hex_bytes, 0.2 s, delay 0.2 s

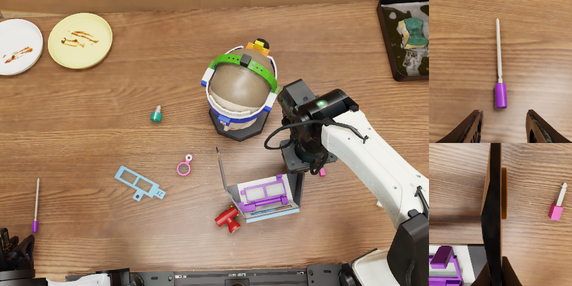R 171 779 215, 2 100 -8, 98 0 20, 5. L -460 834 56, 0 62 79, 99 -8 6, 34. Camera 888, -3 94 33, 100 3 0

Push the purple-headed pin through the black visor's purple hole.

800800800800800800FFF7B87EB7ED846835826A0E
